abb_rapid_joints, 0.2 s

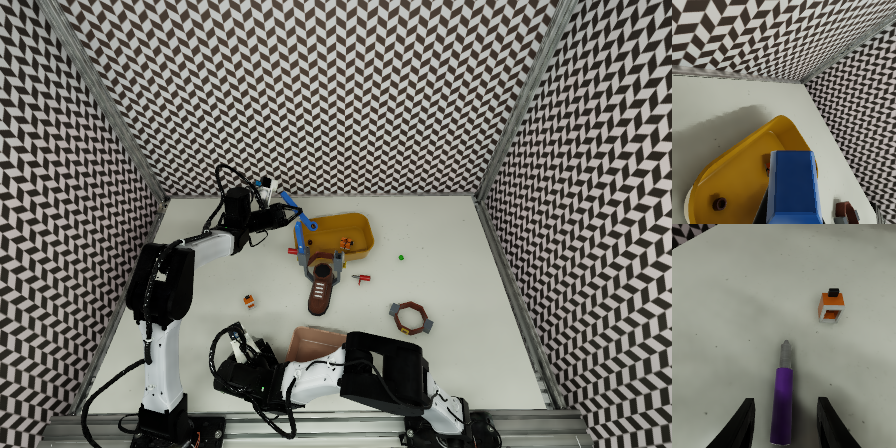R joints 81 120 69 8 40 31, 180 174 57, 71 45 -54, 53 -85 0, 41. L joints -13 125 85 20 44 -34, 538 60 154, 49 -83 -25, -47 -50 73, 12. Camera -114 -56 892, 63 0 -77, -1 -100 -1
T_ROB_R: MoveAbsJ [80.7,120.4,69.0,8.1,40.3,31.1], vmax, fine, tool0;
T_ROB_R: g_MoveTo 41.0;
T_ROB_L: MoveAbsJ [-12.7,125.0,84.8,20.0,44.4,-33.9], vmax, fine, tool0;
T_ROB_L: g_MoveTo 11.8;

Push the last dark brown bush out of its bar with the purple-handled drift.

T_ROB_R: MoveAbsJ [81.7,122.8,71.1,9.1,44.1,32.7], vmax, fine, tool0;
T_ROB_R: g_MoveTo 40.3;
T_ROB_L: g_MoveTo 0.0;
